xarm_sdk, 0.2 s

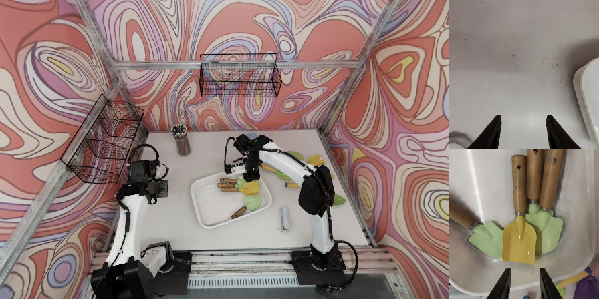R 325 -43 125, 2 7 -100, 100 2 2, 32. L 257 340 163, 48 2 -88, 4 -100 0, 50. Camera -122 64 892, 63 0 -78, -1 -100 -1
right.set_servo_cartesian([325.0, -43.4, 124.6, 178.8, -3.9, 91.4])
right.set_gripper_position(296)
left.set_servo_cartesian([257.2, 340.1, 162.7, 179.8, -28.8, 2.2])
left.set_gripper_position(459)

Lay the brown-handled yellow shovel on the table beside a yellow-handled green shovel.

right.set_servo_cartesian([319.0, 2.9, 105.3, 180.4, -5.0, 88.2])
right.set_gripper_position(298)
left.set_servo_cartesian([257.2, 340.0, 162.7, 179.8, -28.9, 2.2])
left.set_gripper_position(457)
